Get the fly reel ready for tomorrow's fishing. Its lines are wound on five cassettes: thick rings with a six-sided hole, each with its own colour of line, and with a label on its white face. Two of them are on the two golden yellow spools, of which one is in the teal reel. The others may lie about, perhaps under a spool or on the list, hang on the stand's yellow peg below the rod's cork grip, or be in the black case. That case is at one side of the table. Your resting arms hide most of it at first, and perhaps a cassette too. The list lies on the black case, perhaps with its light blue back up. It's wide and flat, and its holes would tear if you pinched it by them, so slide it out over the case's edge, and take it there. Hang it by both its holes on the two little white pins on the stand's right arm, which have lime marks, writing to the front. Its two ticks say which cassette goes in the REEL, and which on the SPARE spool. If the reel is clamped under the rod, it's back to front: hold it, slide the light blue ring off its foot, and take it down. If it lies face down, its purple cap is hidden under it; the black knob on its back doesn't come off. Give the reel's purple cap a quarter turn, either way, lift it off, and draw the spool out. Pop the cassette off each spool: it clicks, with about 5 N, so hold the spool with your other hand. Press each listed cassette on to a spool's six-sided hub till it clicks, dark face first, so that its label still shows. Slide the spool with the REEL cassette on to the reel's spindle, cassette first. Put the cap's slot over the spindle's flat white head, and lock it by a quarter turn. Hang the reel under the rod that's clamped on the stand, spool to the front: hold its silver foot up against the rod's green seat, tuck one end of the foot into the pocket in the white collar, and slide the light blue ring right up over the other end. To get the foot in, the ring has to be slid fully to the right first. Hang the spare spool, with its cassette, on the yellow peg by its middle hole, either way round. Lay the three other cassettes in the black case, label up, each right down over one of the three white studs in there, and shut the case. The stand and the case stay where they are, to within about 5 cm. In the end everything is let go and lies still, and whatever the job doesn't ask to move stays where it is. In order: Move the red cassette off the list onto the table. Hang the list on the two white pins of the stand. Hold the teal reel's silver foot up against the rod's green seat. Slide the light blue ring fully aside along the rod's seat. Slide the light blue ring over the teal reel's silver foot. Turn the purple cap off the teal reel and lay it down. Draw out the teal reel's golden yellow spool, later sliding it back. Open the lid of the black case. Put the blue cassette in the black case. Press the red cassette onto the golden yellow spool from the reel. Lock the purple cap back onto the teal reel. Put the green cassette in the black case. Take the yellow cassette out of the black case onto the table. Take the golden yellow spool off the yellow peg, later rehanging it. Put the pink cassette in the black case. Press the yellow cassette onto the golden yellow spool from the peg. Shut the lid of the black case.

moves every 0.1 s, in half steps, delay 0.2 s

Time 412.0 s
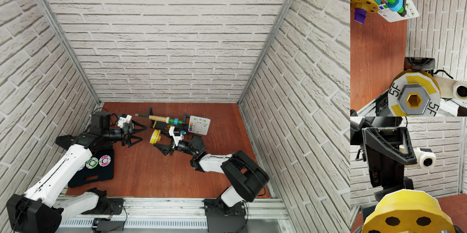C550 R479653347405482526525510596076 L461648351587540529540409505092

R459542578457530492500 L411536503485498551500
R459550580455534491500 L406532504487496555500
R464556576456536489500 L403532501485496556500
R466560573456538489500 L402534500484496557500
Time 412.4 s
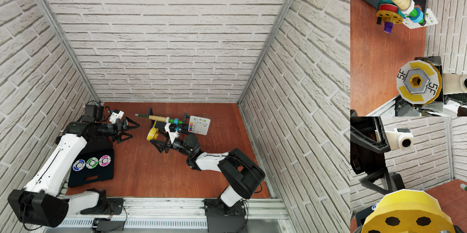C550 R473658355409491540536526589076 L450649354576557531558419507092

R469564567459538488500 L399536500482496556500
R471564564461540487500 L400536499482496556500
R476566560464542487500 L397534499482494556500
R478568554465542485500 L397532499482494556500
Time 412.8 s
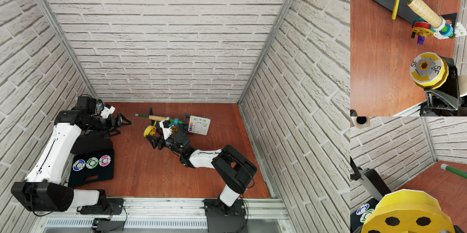C550 R468667363417507555552541575076 L436650359558575533576436511092

R483568550468544484500 L394528500482494556500
R488568546470544483500 L394526500482494556500
R492568539473546483500 L393526502482492556500
R495568534475548479500 L394526500482492556500
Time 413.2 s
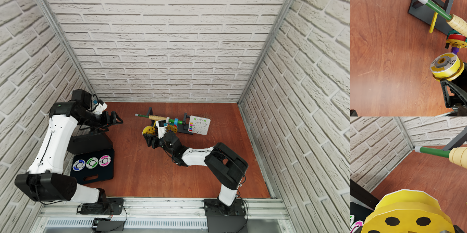C550 R465677369430523567569546556076 L422651363535587535589458515092

R500566528481550478500 L393524502482492556500
R504564525483550477500 L395522503483492555500
R513560519487550474500 L397526499481494549500
R516558516491552472500 L400532494479496541500
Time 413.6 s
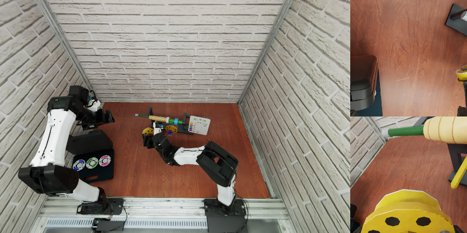C550 R463686371448537577583544535076 L409652367511593534596482519092

R521550507496552470500 L412542485476496526500
R524544502502552469500 L425548478475496511500
R528536495507552467500 L451540477479498504500
R532528493511552465500 L473532478483500502500
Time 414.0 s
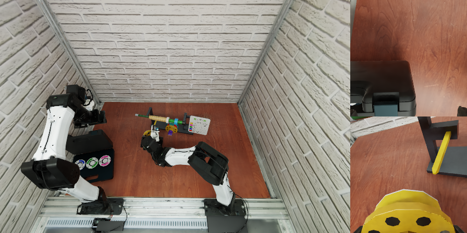C550 R463693371470545584593534515076 L396655368496595530597497523092

R530516487518548464500 L490528481483502502500
R530506483523546463500 L494526483484502500500
R527494481529542461500 L494526483484500500500
R522486481533540461500 L494526483484500500500
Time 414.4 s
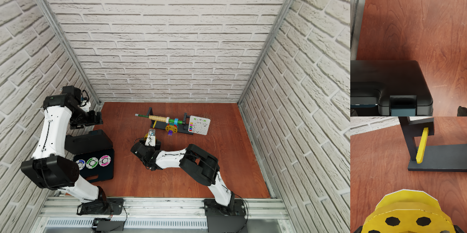C550 R464695368494542591598521497076 L394656367495596529597498523092

R514482492534534464500 L494524483486500501500
R507482499535530467500 L495516484488500500500
R508492523526524474500 L498508487493498501500
R511498538519516479500 L499502493
